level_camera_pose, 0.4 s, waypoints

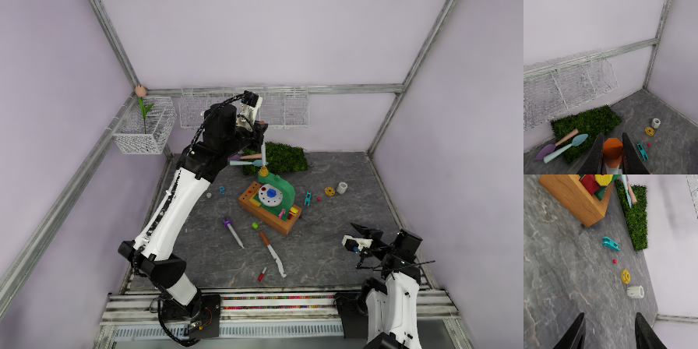R 337 759 341, -47 43 77, 24 -78 57, 42. L 0 406 515, 56 25 79, 82 -2 -57, 14. Camera 888, 0 78 63, 100 0 0
R584690335453543577524422557042 L500601379556525579582498443014

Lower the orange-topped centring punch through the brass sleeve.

R584690335453543577524422557043 L500605379556526579582499443013
